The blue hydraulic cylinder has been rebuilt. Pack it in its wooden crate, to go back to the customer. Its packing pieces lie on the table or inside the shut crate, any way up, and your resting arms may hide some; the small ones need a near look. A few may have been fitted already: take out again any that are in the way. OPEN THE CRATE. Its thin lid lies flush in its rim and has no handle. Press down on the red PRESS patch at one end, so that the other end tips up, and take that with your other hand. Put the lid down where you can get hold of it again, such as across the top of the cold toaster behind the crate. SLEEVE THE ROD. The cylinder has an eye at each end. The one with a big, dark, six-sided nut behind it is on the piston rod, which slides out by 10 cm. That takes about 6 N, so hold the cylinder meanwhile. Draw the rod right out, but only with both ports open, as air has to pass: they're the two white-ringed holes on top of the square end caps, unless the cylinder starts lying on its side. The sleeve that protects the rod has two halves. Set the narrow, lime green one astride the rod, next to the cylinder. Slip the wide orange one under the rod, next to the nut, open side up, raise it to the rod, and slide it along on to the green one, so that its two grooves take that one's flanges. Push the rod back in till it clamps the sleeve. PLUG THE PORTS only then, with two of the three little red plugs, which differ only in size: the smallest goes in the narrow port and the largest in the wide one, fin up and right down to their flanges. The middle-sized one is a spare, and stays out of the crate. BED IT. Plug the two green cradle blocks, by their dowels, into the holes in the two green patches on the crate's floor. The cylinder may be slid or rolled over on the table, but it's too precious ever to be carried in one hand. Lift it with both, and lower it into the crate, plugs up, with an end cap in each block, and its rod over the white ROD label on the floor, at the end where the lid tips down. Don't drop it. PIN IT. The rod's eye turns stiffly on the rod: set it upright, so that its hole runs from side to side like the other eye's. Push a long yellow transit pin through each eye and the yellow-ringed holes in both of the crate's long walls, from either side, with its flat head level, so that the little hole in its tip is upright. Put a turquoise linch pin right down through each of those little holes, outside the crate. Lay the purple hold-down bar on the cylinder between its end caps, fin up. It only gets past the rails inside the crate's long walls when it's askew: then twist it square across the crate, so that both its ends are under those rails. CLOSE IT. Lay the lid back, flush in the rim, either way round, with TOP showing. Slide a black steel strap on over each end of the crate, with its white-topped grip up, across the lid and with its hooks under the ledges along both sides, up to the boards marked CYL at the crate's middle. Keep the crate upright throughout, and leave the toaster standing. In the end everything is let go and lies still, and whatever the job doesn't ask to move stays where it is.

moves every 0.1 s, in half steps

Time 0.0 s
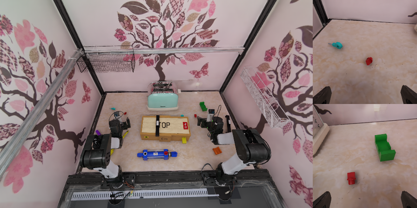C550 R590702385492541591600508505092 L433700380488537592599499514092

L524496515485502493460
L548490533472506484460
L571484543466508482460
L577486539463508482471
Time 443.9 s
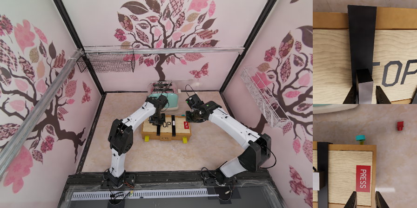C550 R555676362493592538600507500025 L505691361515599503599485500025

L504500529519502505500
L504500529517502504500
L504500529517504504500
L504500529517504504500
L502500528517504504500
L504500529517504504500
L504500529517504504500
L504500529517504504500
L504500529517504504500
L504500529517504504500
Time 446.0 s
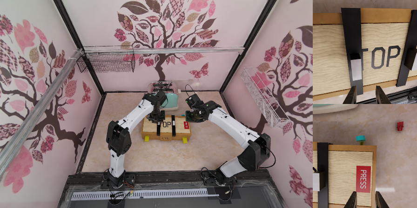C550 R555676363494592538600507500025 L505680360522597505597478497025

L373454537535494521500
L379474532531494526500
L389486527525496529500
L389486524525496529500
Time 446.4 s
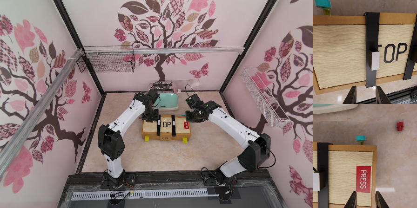C550 R555676363494592538600507500025 L496677360524597509597477497025

L392480527527494527500
L396480525527494527500
L404480524525494529500
L407484524524494531500
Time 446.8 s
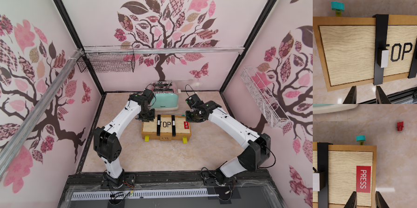C550 R555676363494592538600507500025 L491676360524596511597476497025

L408486522522492529500
L405486523522492529500
L404484521524492531500
L411484522522492529500
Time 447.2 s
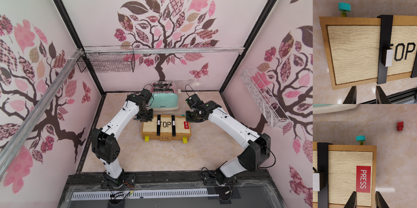C550 R555676363494592538600507500025 L489675360524596512597476498025

L417486522521492531500
L421490523521492531500
L421490523521492531500
L421490523520492529500
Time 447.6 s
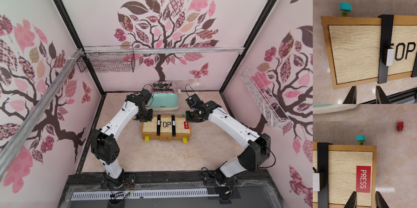C550 R555676363494592538600507500025 L488675360524596513597476498025

L423488524521492531500
L430490522520494529500
L442496519515494528500
L455502517511494525500
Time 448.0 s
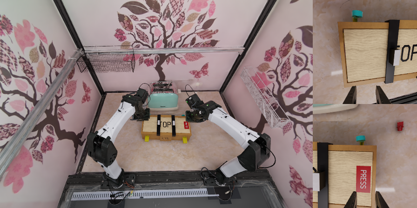C550 R555676363494592538600507500025 L483673361520596519598480497025

L463506516508494522500
L471506512506494518500
L478506510504496514500
L485504508502496510500
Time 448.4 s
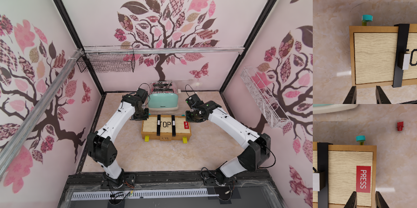C550 R555676363494592538600507500025 L480673362513597521599487498025

L491504505500498506500
L497502503
hold
hold
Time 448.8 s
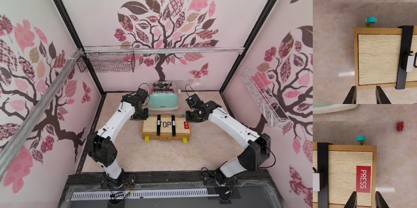C550 R555676363494592538600507500025 L479673362511597522599489499025

hold
hold
hold
hold
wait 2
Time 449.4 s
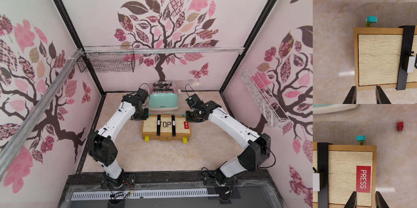C550 R555676363494592538600507500025 L479674362511597522599489499025

L503496500
hold
hold
hold
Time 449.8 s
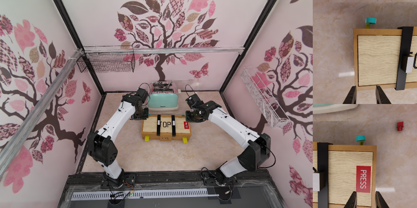C550 R555676363494592538600507500025 L479673363511597522599489499025

hold
hold
hold
hold
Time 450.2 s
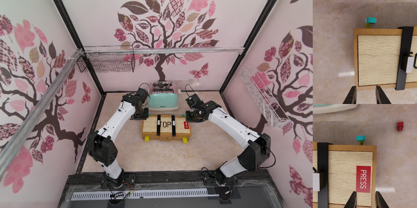C550 R555676363494592538600507500025 L479674363511597522599489499025

hold
hold
hold
hold
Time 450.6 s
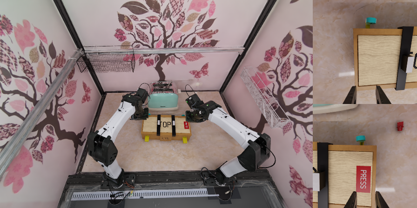C550 R555676363494592538600507500025 L479674363511597522599489499025

hold
hold
hold
hold
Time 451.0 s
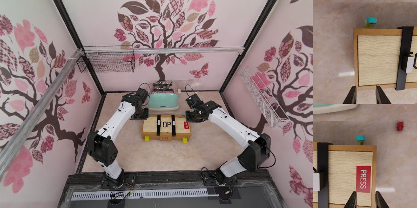C550 R555676363494592538600507500025 L479674363511597522599489499025

done
